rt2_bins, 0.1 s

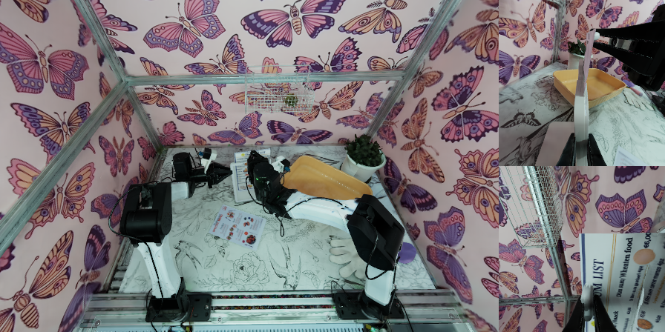R 450 55 261, 98 16 -6, -6 0 -100, 8. L 435 151 177, 17 -99 -2, -95 -17 25, 13. Camera -49 69 799, 63 0 -77, -1 -100 -1

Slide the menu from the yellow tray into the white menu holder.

0 128 128 125 128 128 128 255 128 128 128 128 128 128 255
